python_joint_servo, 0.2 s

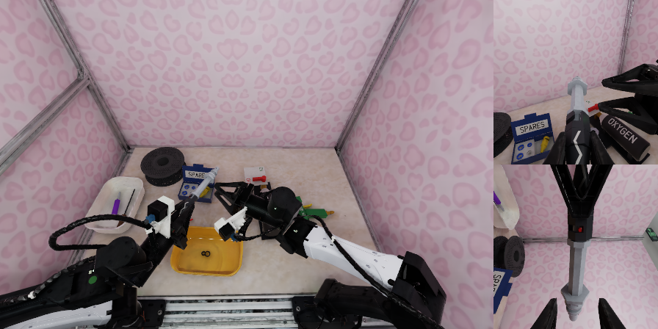R joints 47 69 42 32 -18 -89, 241 26 328, 43 90 7, -4 -6 100, 38. L joints -72 35 34 2 -46 2, 188 107 332, 89 -46 0, -46 -89 -3, 22. Camera -105 -28 828, 66 -4 -75, -2 -100 3
right.servo_j([0.817, 1.205, 0.731, 0.558, -0.310, -1.554])
right.gripper.move(0.038)
left.servo_j([-1.260, 0.616, 0.602, 0.028, -0.795, 0.035])
left.gripper.move(0.022)

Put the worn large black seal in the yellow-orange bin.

right.servo_j([0.826, 1.227, 0.747, 0.554, -0.294, -1.540])
right.gripper.move(0.039)
left.servo_j([-1.254, 0.615, 0.604, 0.019, -0.782, 0.033])
left.gripper.move(0.000)
